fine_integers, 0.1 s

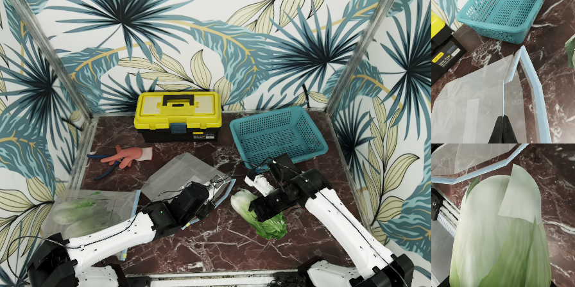R 181 -137 198, -1 49 -87, 51 -75 -43, 61. L 260 10 178, 65 -43 -63, -70 -66 -27, 1. Camera -97 2 996, 56 -2 -83, -3 -100 1
18142,-13665,19787,-25459,-6963,-1704,6084,25960,999,17849,24560,-12462,12982,131

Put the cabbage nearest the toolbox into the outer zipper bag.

16960,-12444,21084,-24628,-7179,-2091,5519,25957,1005,17848,24565,-12466,12976,0
